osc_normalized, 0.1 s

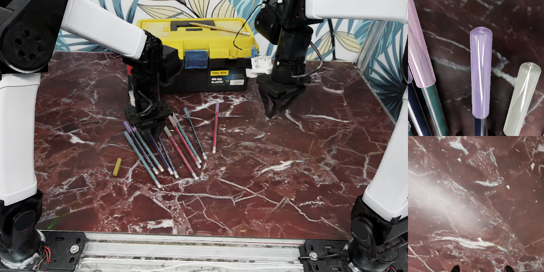R 293 -173 121, -1 0 -100, 55 -83 0, 32. L 297 124 14, -5 2 -100, 49 -87 -4, 16. Camera -214 -4 534, 71 -1 -70, 2 -100 3

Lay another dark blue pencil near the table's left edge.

[0.000, 0.000, 0.000, 0.000, 0.000, 0.000, 0.33, 0.002, 0.004, 0.064, 0.009, 0.011, 0.003, 1.00]
